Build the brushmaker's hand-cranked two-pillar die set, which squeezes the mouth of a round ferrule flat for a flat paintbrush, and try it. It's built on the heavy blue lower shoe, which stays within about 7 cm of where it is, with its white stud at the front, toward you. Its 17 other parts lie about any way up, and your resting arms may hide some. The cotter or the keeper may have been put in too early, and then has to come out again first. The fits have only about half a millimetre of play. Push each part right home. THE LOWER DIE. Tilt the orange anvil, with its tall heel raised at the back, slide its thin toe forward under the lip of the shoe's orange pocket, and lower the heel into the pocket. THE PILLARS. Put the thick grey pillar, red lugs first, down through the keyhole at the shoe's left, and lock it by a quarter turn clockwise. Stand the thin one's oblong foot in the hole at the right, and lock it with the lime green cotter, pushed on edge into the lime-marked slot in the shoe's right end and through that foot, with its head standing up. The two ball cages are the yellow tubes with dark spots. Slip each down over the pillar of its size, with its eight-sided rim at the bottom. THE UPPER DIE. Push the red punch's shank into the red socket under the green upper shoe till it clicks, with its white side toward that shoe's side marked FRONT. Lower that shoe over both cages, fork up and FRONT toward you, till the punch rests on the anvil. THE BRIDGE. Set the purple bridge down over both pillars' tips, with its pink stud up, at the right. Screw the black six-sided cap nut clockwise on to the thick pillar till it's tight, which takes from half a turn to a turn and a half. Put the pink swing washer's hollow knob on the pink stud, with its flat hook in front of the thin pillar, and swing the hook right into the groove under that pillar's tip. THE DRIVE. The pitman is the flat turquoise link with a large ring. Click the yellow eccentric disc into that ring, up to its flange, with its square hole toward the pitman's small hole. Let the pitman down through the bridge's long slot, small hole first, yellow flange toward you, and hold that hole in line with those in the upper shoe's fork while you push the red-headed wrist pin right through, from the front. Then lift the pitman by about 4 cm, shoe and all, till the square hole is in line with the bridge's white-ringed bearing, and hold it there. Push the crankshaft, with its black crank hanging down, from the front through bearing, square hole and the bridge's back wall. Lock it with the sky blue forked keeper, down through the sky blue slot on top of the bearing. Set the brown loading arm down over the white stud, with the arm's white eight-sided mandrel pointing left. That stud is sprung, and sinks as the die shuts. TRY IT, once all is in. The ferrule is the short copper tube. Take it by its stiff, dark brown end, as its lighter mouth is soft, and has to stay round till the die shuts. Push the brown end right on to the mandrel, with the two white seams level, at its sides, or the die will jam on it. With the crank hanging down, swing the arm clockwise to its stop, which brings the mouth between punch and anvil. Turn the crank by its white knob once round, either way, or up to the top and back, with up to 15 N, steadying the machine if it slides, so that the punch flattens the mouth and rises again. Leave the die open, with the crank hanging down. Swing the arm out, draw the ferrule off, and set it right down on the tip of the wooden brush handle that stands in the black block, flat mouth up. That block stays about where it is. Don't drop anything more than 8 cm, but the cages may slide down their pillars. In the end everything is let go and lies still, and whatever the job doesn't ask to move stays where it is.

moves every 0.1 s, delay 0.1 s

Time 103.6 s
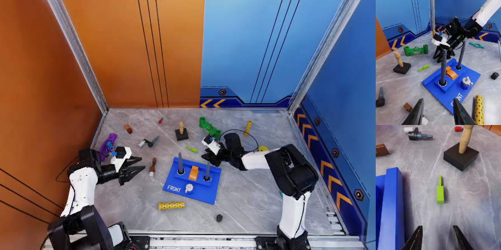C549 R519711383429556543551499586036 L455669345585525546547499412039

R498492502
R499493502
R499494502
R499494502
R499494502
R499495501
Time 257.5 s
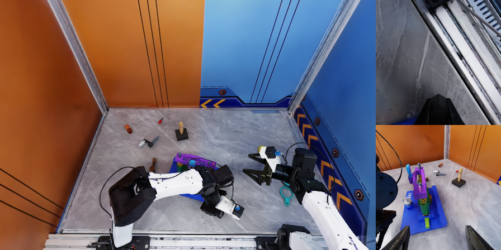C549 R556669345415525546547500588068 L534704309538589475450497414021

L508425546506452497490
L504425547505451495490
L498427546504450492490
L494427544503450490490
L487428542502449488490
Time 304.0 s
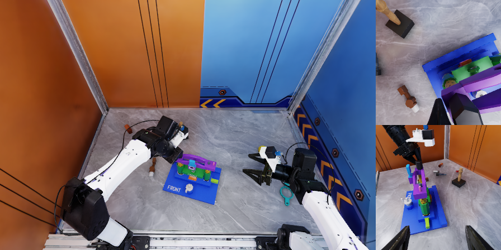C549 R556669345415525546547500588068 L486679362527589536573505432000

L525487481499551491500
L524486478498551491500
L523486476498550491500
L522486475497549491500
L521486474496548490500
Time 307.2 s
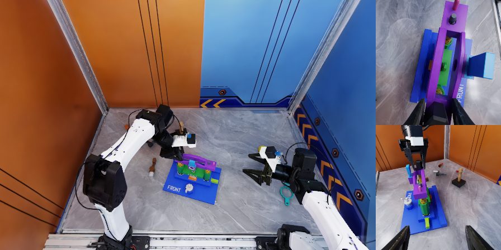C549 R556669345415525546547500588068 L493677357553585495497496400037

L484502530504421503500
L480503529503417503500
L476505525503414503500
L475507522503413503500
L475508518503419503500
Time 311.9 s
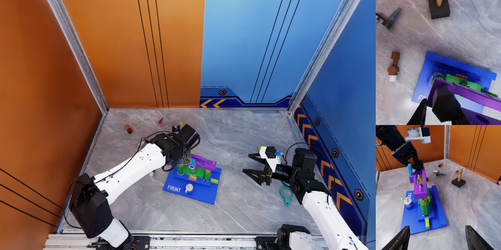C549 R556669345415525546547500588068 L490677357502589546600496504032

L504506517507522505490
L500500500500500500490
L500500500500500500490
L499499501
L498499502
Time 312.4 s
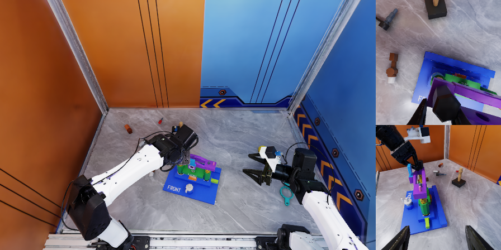C549 R556669345415525546547500588068 L490677357505589546600494501031

L498500502
L498500502501500501519
L498499502501500501519
L498500502501500501518
L497498502
L497497502
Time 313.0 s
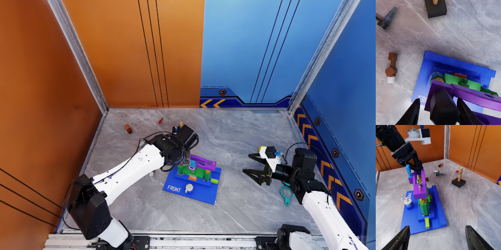C549 R556669345415525546547500588068 L490678357505589545600494501049

L497497502
L497497502
L497497501
L497498500
L495494499501499501500
L494490498501498502500
L494488502502494503500
L496486505503490504500
L498487508504486504500
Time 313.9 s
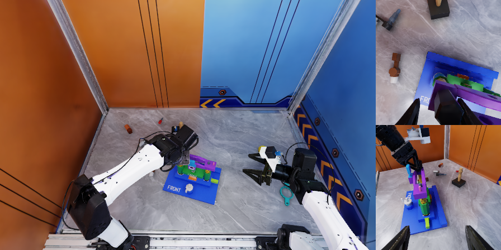C549 R556669345415525546547500588068 L489677357502589546600496502050

L499493507502484505500
L496500502500478504500
L493501498499473502500
L492500495499469501500
L491499494499467501500
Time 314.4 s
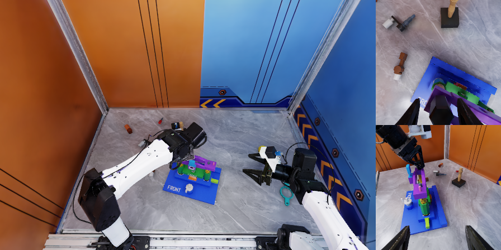C549 R556669345415525546547500588068 L490674360491586549598499520050

L492499495498467502500
L492500494498468502500
L492501494498471503500
L491501493498475503500
L493501495498481503500
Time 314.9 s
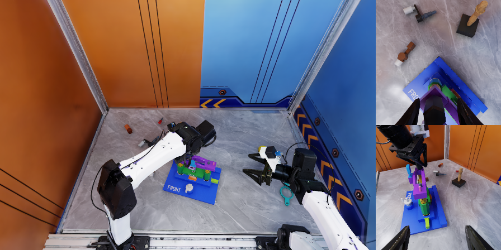C549 R556669345415525546547500588068 L491674361475587543584497555050

L495500496498487503500
L495501496498492503500
L495501495498495503500
L494501495498496504500
L495501495498497504500
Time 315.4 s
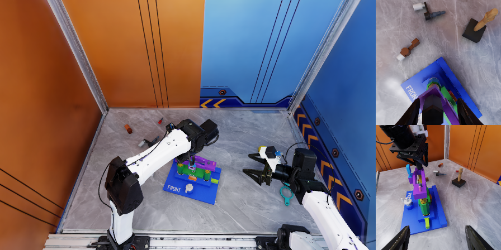C549 R556669345415525546547500588068 L491674361472587540577495564050

L495501496498498504500
L496501496498498504500
L496501497498498503500
L497501497498499502500
L498500498
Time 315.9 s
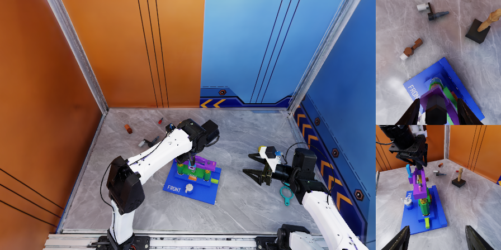C549 R556669345415525546547500588068 L490674360469587538575498566050

hold
hold
hold
hold
hold
L500501501500500500460
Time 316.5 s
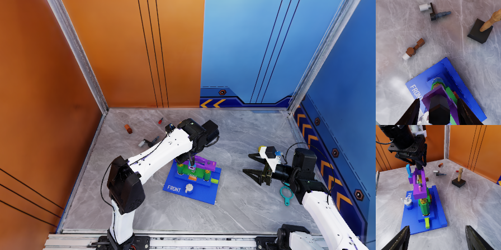C549 R556669345415525546547500588068 L490674360468587537575500566050

L500501501500500500460
L500501501500500500469
L500500500500500500480
L501500500500500500480
L501500500500500500480
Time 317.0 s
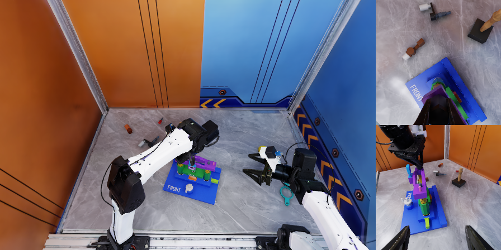C549 R556669345415525546547500588068 L490674360468587537575500566021

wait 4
L503500503501507500490
L505500506501513500490
L507500507501522500490
L508500506501529499490
L509500505501535498490
L511500504500538498490
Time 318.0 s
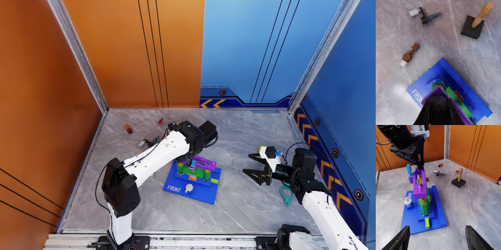C549 R556669345415525546547500588068 L490674361473586543586501551021

L511499504500539497490
L511499504500539497490
L511499502500540497490
L510499501500540498490
L510499500500540498490
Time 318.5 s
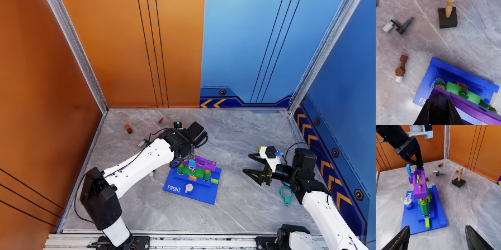C549 R556669345415525546547500588068 L491674360490586549599502515021

L510499499500540498490
L509499498500541498490
L509499497500541498490
L508499495501541498490
L507499494501541498490
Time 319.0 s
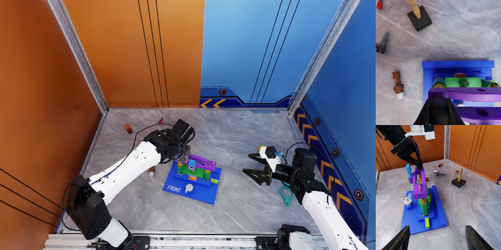C549 R556669345415525546547500588068 L491674360514588546595502468021

L507499493501542498490
L506499493501542498490
L505499492501541498490
L504500491501541498490
L504500491501541498490
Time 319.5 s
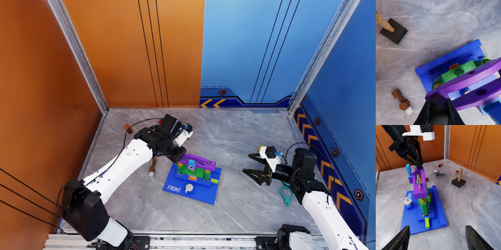C549 R556669345415525546547500588068 L491674360533588535572501431021

L504500491501541498490
L502500491500540498490
L501500490500540499490
L500500489499540499490
L499500489499539499490
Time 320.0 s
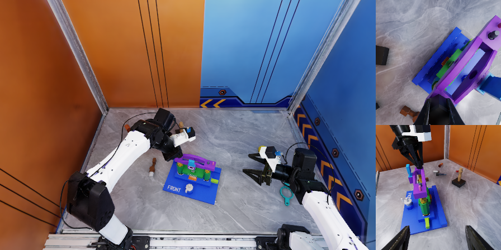C549 R556669345415525546547500588068 L492674359545588518536501407021

L498500489499539498490
L497499489500538498490
L497499490500536498490
L496499491500535498490
L497498493499530498490
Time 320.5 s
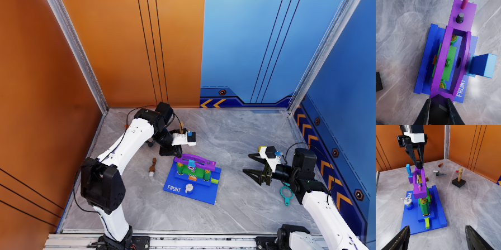C549 R556669345415525546547500588068 L492674359547588497494500400021

L497498495499526497490
L497498498500518497490
L498498500500512497490
L498499500500507497490
L498499501500504497490
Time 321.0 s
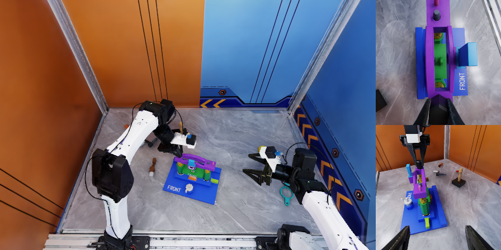C549 R556669345415525546547500588068 L492674359545588485470500405021

L498499501500503497490
L499499501500502497490
L499499501
L498499501
L499499501
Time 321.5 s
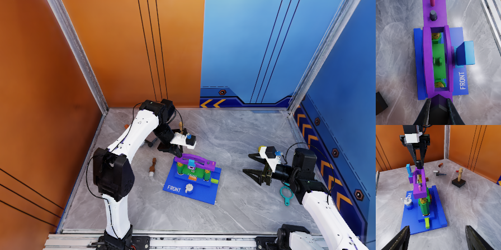C549 R556669345415525546547500588068 L492674358545588484466500406021

L499499501
hold
hold
hold
L498499501501500501527
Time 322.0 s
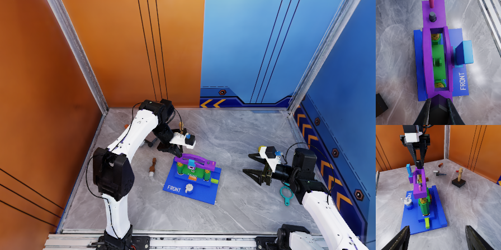C549 R556669345415525546547500588068 L492674358546587483465500406021

L498500501501500501527
L499500502501499501523
L504499500
L508497500500495499500
L510496502500490498500
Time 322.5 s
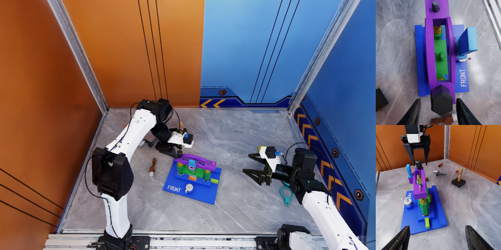C549 R556669345415525546547500588068 L489674360545588485467500405047

L510495504501480498500
L510492505501473497500
L509487506503464497500
L509484509504458497500
L508487508504453497500
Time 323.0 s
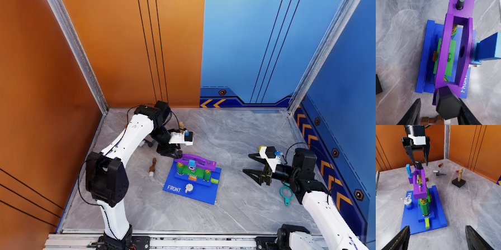C549 R556669345415525546547500588068 L489676361547588496495498400047

L508488509504451496500
L506489509504450496500
L505488511504449496500
L504488511505449496500
L503489509505449496500
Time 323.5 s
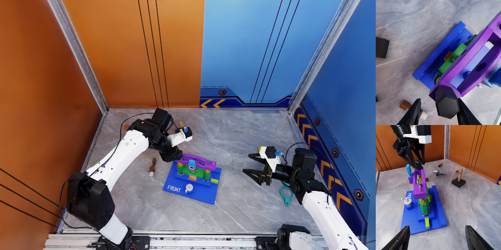C549 R556669345415525546547500588068 L488675360540589521549499413047

L501490508505449496500
L500489507505448496500
L500489506506448496500
L499490504506449496500
L498490503507452496500
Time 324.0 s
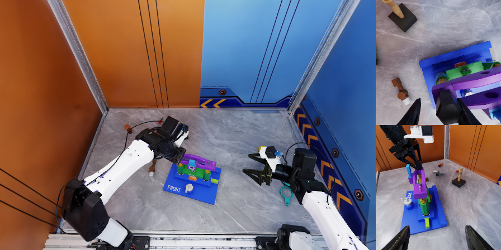C549 R556669345415525546547500588068 L489676359520590539588501452047

L498490503506454497500
L499491503505459498500
L502491504505464498500
L501493502504470499500
L502493501504475499500
